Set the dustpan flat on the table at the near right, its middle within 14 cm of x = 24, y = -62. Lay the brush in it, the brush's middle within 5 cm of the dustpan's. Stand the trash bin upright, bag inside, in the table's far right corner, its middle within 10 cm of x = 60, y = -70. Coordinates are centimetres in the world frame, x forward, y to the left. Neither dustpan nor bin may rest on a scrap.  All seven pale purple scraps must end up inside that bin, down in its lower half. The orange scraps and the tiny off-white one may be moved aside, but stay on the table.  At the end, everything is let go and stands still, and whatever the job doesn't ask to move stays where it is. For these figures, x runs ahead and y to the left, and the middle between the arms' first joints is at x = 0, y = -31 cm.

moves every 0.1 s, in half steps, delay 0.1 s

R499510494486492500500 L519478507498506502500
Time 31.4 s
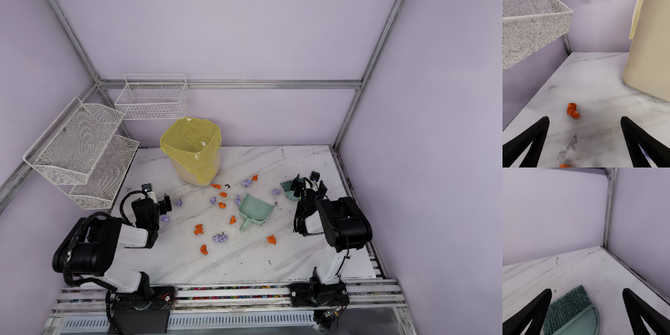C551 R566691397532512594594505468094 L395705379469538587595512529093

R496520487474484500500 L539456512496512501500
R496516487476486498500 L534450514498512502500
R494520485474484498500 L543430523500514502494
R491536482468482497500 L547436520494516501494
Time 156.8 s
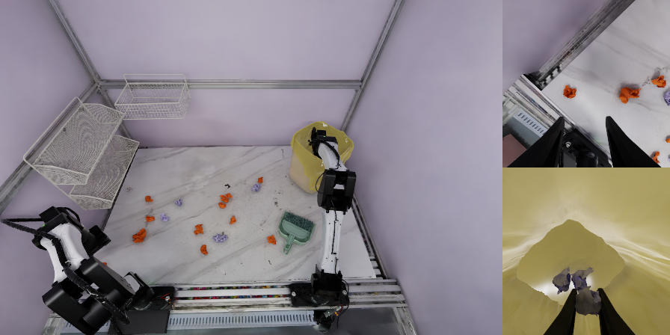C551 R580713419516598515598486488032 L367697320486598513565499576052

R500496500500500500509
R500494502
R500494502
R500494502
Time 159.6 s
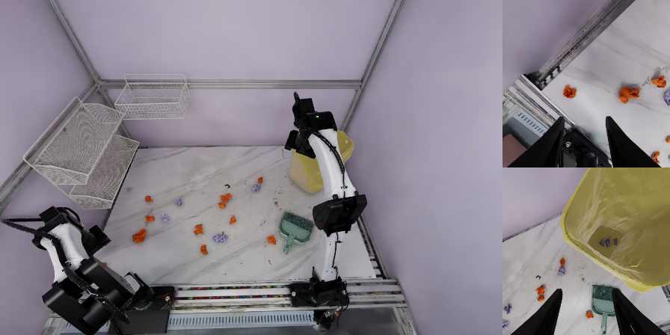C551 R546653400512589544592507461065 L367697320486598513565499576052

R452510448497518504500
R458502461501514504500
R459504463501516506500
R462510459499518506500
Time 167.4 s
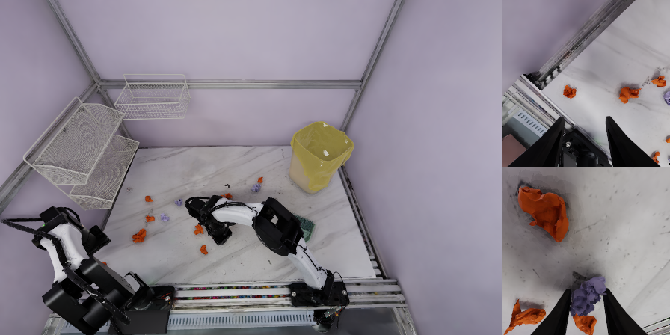C551 R470724341502600498564498423039 L367697320486598513565499576052

R500500502500500500494
R500498502500500500494
R500498502500500500494
R500498502502500500494
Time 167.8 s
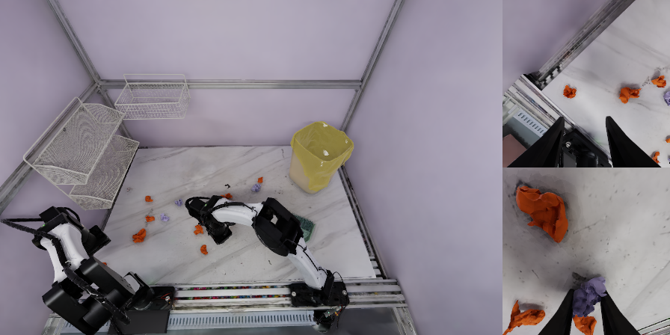C551 R470724341502600498564497423030 L367697320486598513565499576052

R500498502502500500494
R500498502500500500494
R500498502502500500494
R500498502502500500495
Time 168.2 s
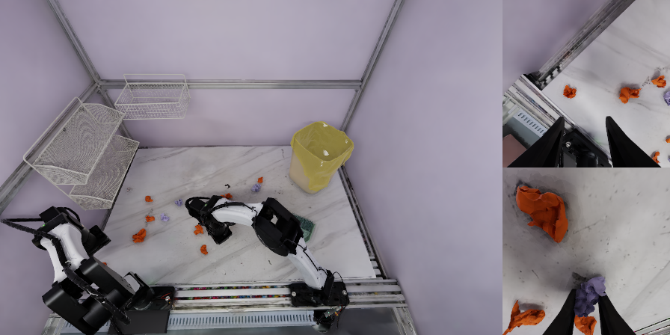C551 R470724341502600498564497423027 L367697320486598513565499576052

R500498502502500500507
hold
hold
hold
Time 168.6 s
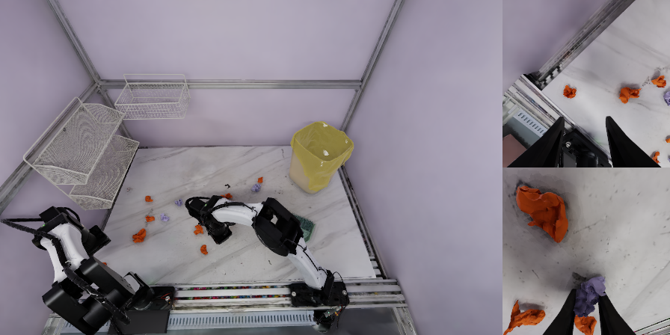C551 R470724341502600499564498423027 L367697320486598513565499576052

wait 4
R511470506502498500500
R522442514504496499500
R542402527506494499500
R557364537510490500500
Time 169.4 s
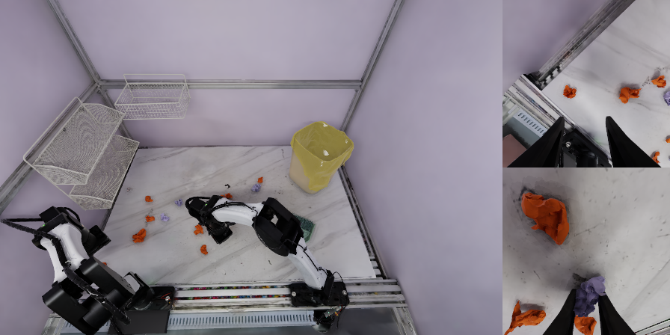C551 R472721341504600499565497424027 L367697320486598513565499576052

R569342552514488500500
R577342551516484499500
R589360549515482494500
R598374546514480490500
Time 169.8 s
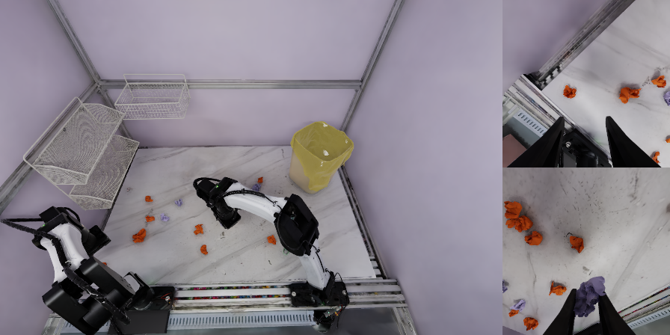C551 R481699351501600508567506426026 L367697320486598513565499576052

R606384549514480490500
R607384554516478490500
R610386556518476491500
R610388558520474491500
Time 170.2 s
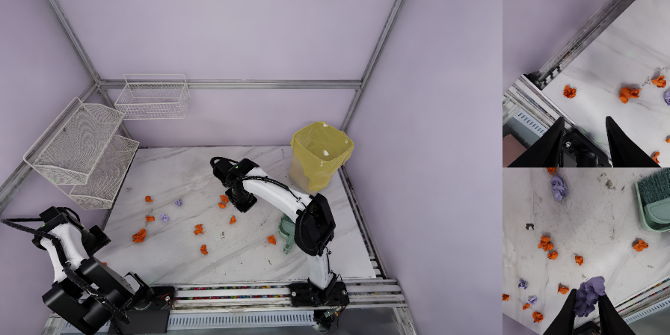C551 R496684362504599516571508430026 L367697320486598513565499576052

R610396560520474491500
R610400560520472489500
R597414554518474491500
R584424546516474490500
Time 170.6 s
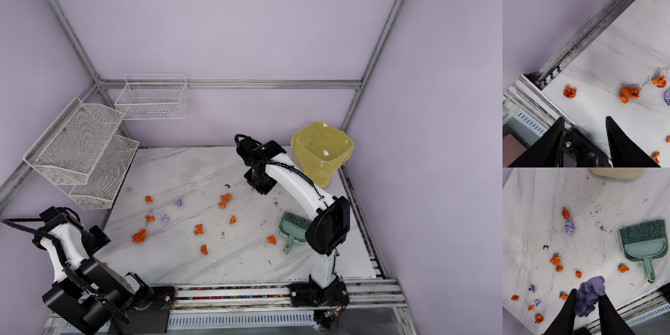C551 R514670373506597525575512436026 L367697320486598513565499576052

R573432540515476492500
R550444526513478496500
R548446528515480496500
R555442533515480496500
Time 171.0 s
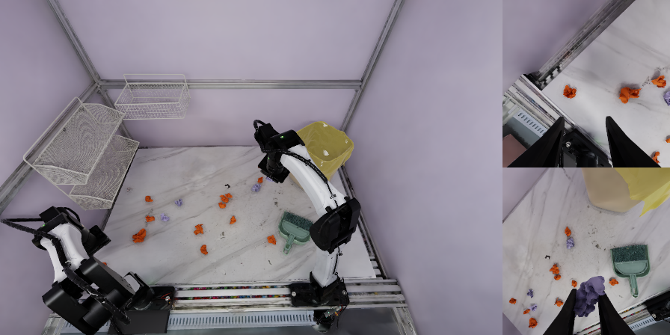C551 R524665379508596528580511442026 L367697320486598513565499576052

R564434541519482497500
R551440535516484499500
R547448534514482498500
R549450536514480498500
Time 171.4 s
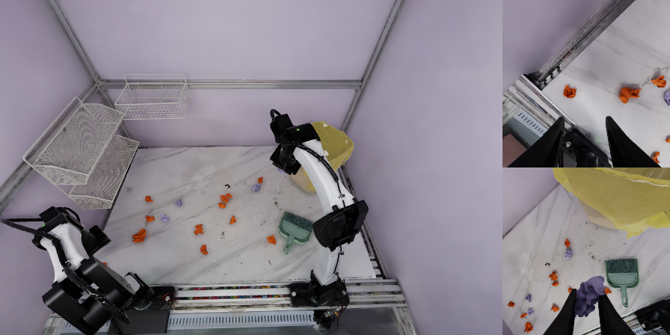C551 R534658385508593535583513445026 L367697320486598513565499576052

R556450545517480497500
R544464540512482498500
R540472543511480498500
R541476549511478498500
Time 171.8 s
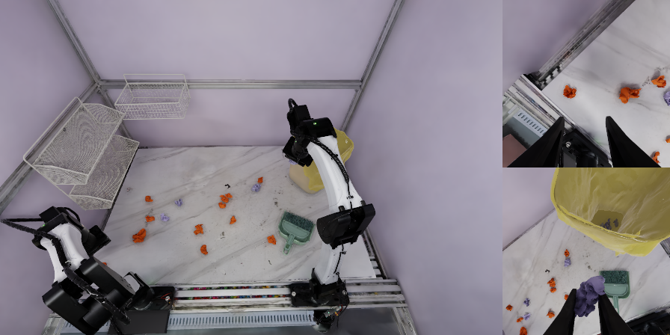C551 R544651390509591541585514450026 L367697320486598513565499576052

R549474559511478498500
R541476549510482500500
R539482549510480500500
R541488549510478500500
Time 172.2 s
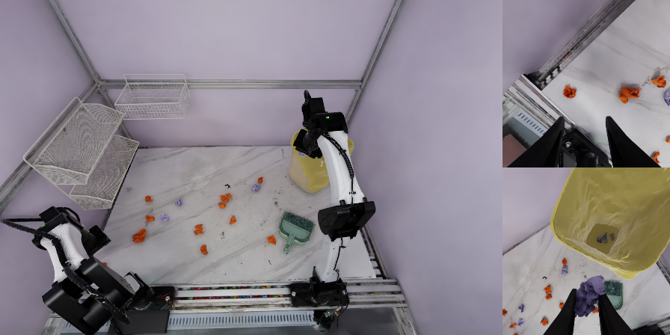C551 R554649398510589545588514454026 L367697320486598513565499576052

R549488561512476498500
R540488553512480500500
R537498559510478500500
R535508562510476500500
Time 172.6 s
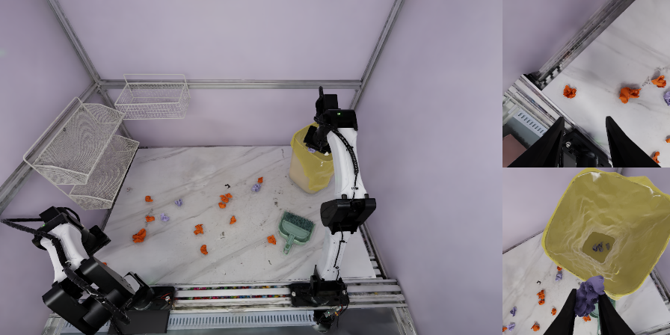C551 R563649404509588547590513459026 L367697320486598513565499576052

R541518571511474498500
R532516556508478499500
R525522559508480499500
R519530560508478499500
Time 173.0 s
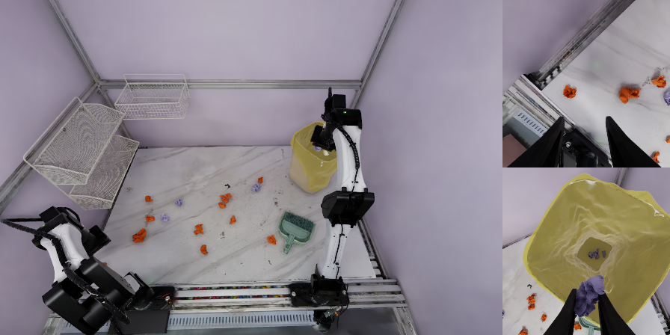C551 R571655410508589545593510464026 L367697320486598513565499576052

R522542566506476499500
R515534557506480499500
R516544551502482498500
R509550544500482498500
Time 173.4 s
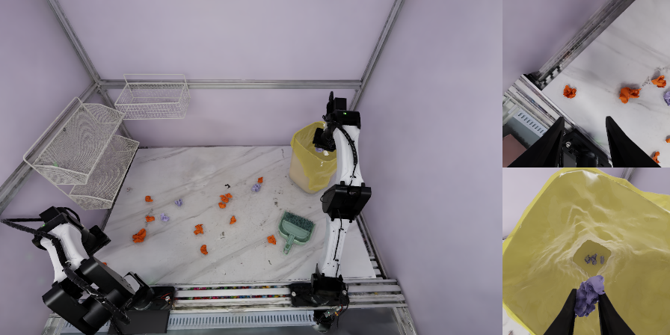C551 R575664416507591541595507470026 L367697320486598513565499576052

R509558546498480500500
R504548541500484500500
R503560531494486501500
R499562520492486501500
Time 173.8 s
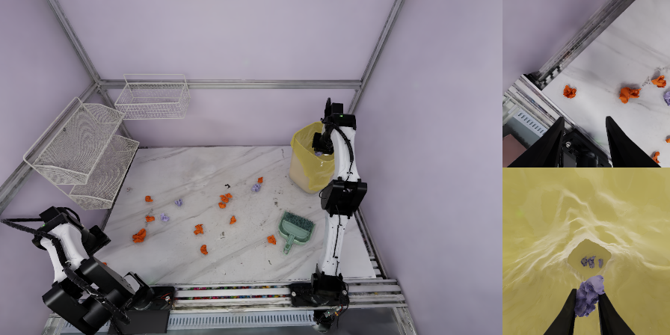C551 R576674419506593536597503475026 L367697320486598513565499576052

R497574516486486500500
R498566514488488500500
R497576508484488501500
R498576500482490501500
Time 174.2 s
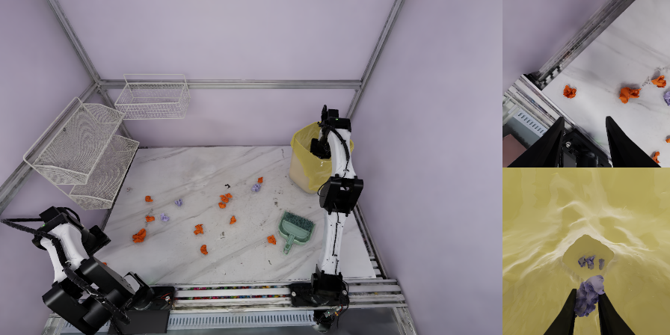C551 R576685420505596528598501479026 L367697320486598513565499576052

R497584493477490502500
R497570491482492501500
R498574489479494503500
R498564489484494501500
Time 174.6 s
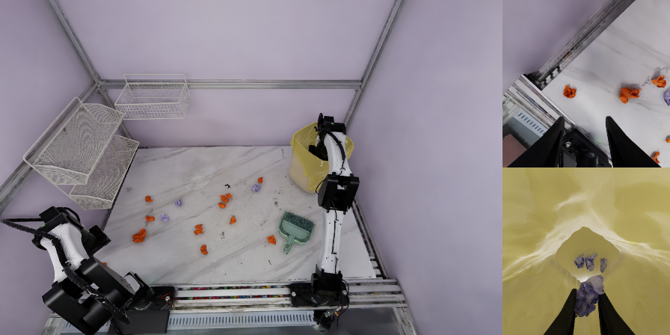C551 R576696418505598517598499481026 L367697320486598513565499576052

R499562494484494501500
R497560491484494501500
R497546495489494502500
R495534495491494503500
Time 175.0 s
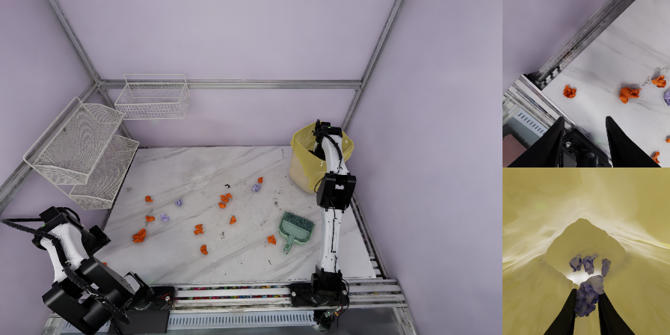C551 R577705417505599510598497482026 L367697320486598513565499576052

R495524495493494503500
R494526497493496503500
R495532495491496503500
R495532495491496503500
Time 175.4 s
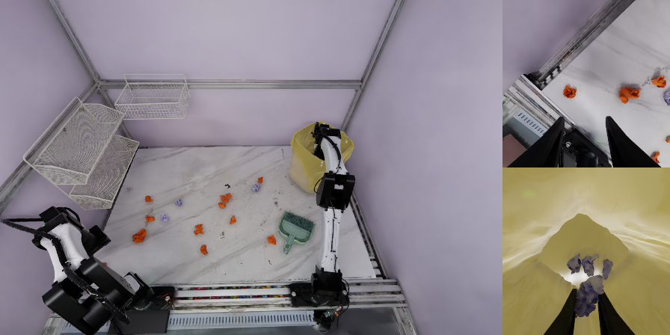C551 R577707417505600508598496482025 L367697320486598513565499576052

R495530495491496503500
R494524497493496503500
R494518497495496503500
R492512499497496504500
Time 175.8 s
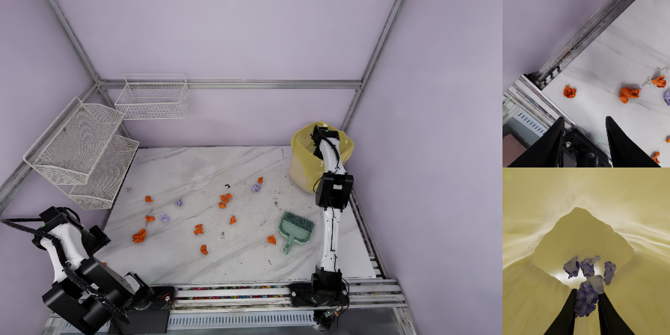C551 R577711416505600504598496482025 L367697320486598513565499576052

R494510499497496504500
R492510499497496504500
R492508499497496504500
R492508499497496504500
R492508499497496504500
R494506499
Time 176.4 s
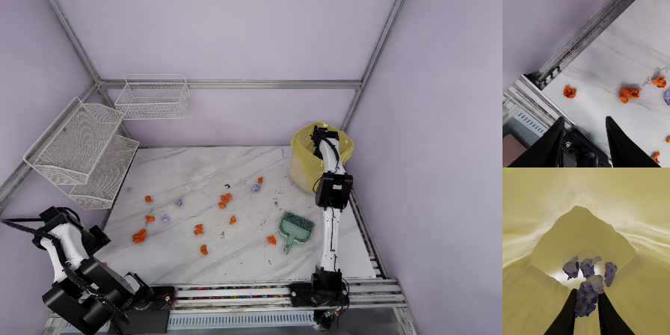C551 R577712416505600504598495483025 L367697320486598513565499576052

R494500499
R496498501
R496498501
hold
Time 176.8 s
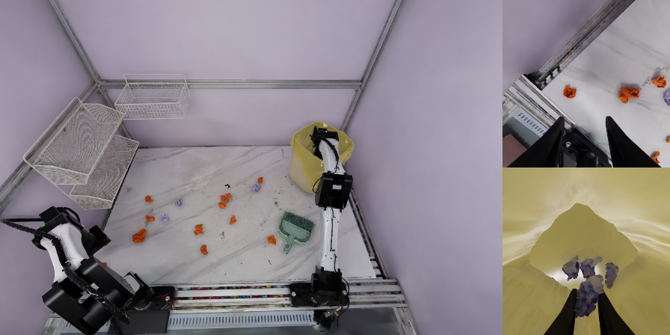C551 R577712416505600503599496484025 L367697320486598513565499576052

hold
hold
hold
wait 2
R500500498500500500516
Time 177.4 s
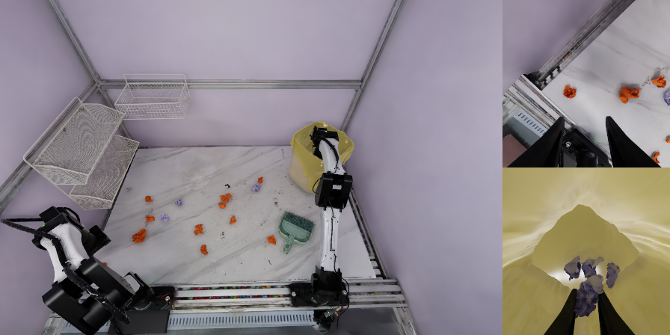C551 R576712416504600503599496484025 L367697320486598513565499576052

R500500498500500500516
R500500498500500500509
R502496502
R501494504
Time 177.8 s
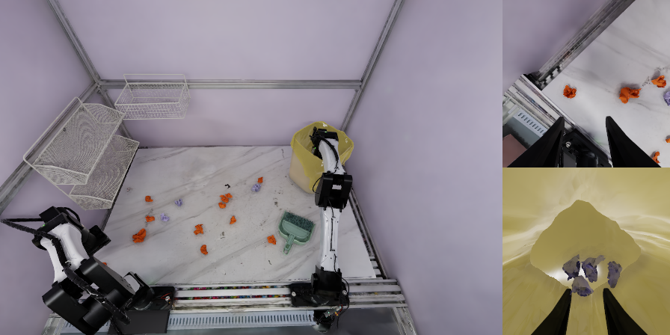C551 R576713415504600502599496484041 L367697320486598513565499576052

R501494504
R502466511510500500500
R501436516518500499500
R502398525531500499500
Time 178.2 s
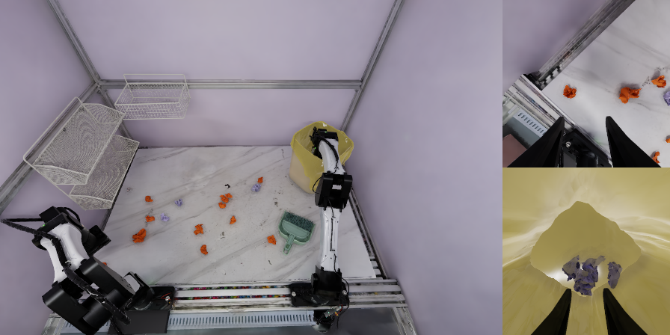C551 R576713416504600503599497484041 L367697320486598513565499576052

R503360533541502498500
R502332537549502500500
R504324539555504501500
R503322533555506501500
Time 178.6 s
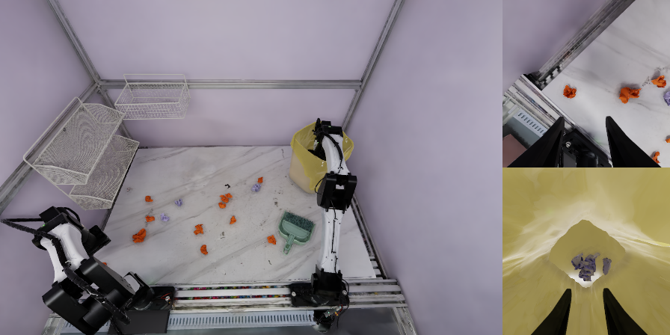C551 R576695419504598519599499484041 L367697320486598513565499576052

R501322529555506501500
R490328515550508502500
R481332503548510502500
R460336485542512503507
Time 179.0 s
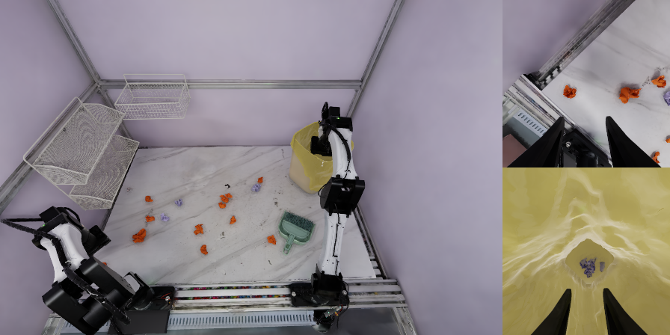C551 R575673421504592539598503483041 L367697320486598513565499576052

R436344471538512502507
R423378465526512502515
R425410462518512501512
R437436462510516500506
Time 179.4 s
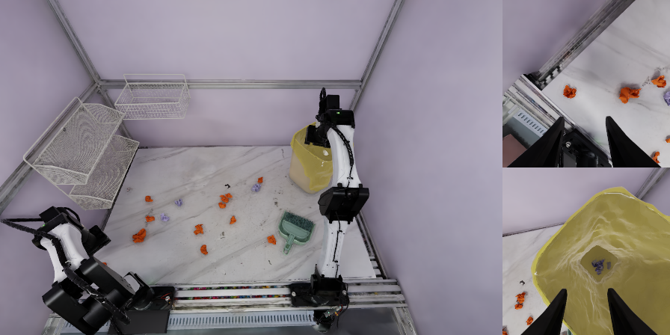C551 R561654416502586551598507484058 L367697320486598513565499576052

R468456473508516499500
R466466470504516499505
R457470467504516499505
R444472461502518498500
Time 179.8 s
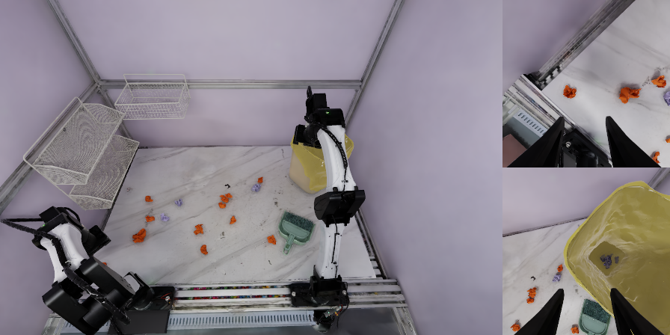C551 R552653412504587549598506481063 L367697320486598513565499576052

R454470468506514499500
R459484475504516499500
R465500478502516498500
R456512481498518498500
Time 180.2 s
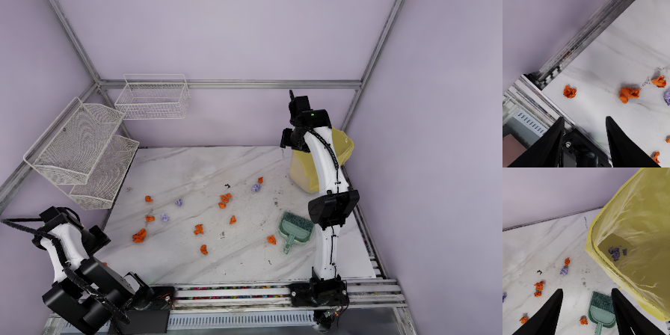C551 R541655407505589545598505479063 L367697320486598513565499576052

R465502488502514498500
R466510497504514501500
R472532500498516500500
R467550503496516499500
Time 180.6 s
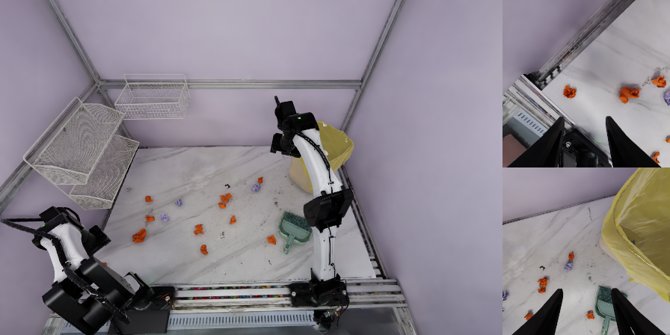C551 R533661403507592540597503477063 L367697320486598513565499576052

R472528510502514500500
R469540515500512500500
R471554520498514500500
R466576521494514499500
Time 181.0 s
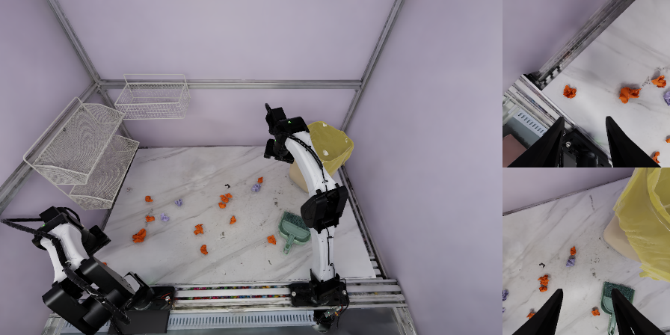C551 R527666402507593536597503474063 L367697320486598513565499576052

R473566518496512497500
R472564520496510499500
R472562520498512500500
R468574521496512501500
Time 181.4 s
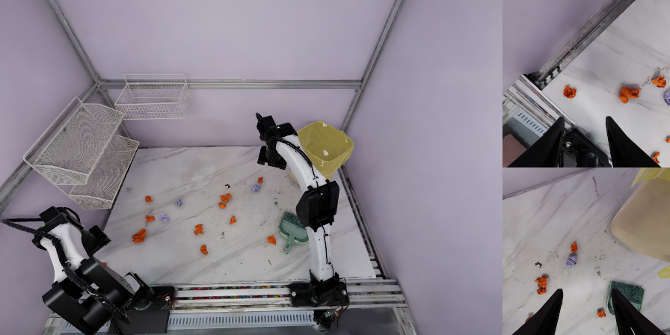C551 R522677402508595531596501472063 L367697320486598513565499576052

R473566516496510499500
R473570516496508501500
R471572516495510503500
R465580517493510503500
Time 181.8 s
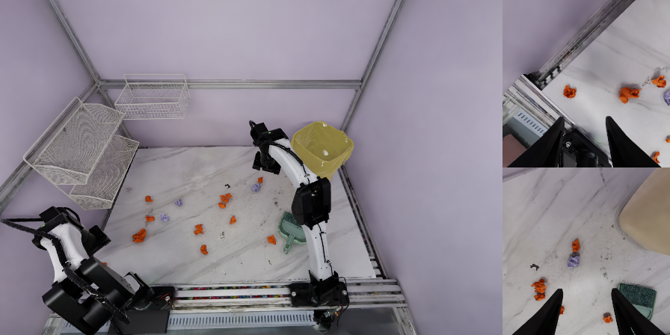C551 R518688402509596526595499470063 L367697320486598513565499576052

R469568513495508503500
R470570511495508503500
R474560510495508503500
R476560512497508504500
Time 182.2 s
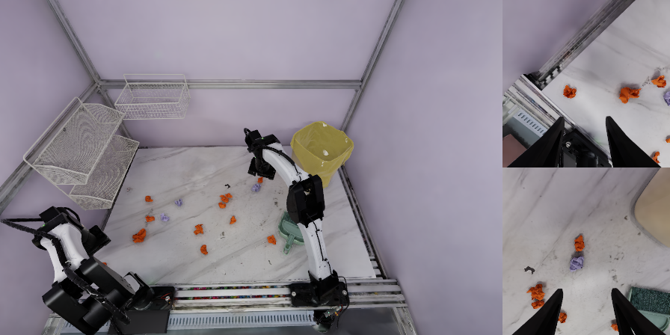C551 R513698402508597521595499469063 L367697320486598513565499576052

R478560511496508501500
R482548509498506502500
R485538508498506502500
R487532508500506502500
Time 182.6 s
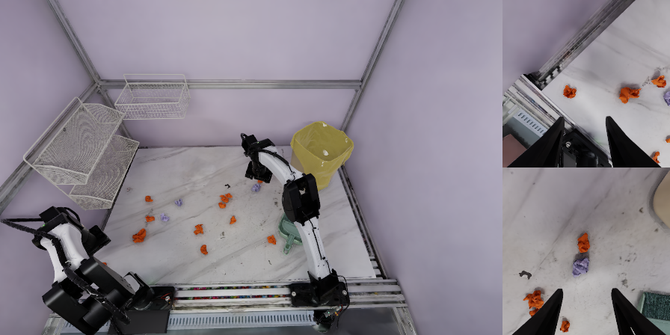C551 R510705403508598518595498468063 L367697320486598513565499576052

R489532506498506502500
R491532507498506500500
R493534505498506500500
R493530505
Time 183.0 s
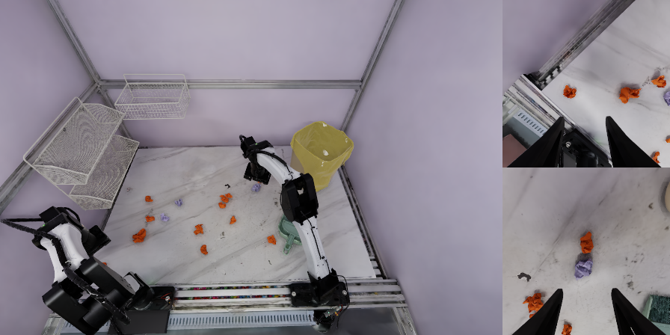C551 R509708403507598517595498468063 L367697320486598513565499576052

R491528505
R493526505498504500500
R495522503
R497516506
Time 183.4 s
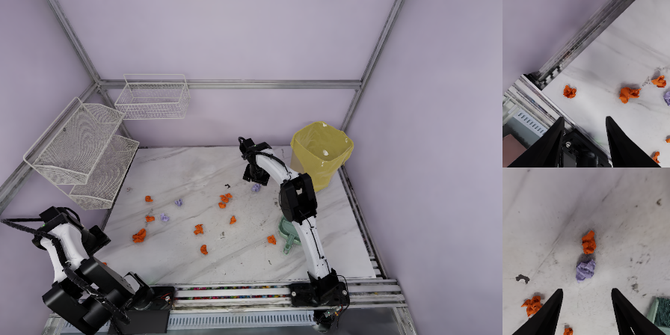C551 R508711402507598516595499467063 L367697320486598513565499576052

R499510508
R499504508
R498504510
R499504508
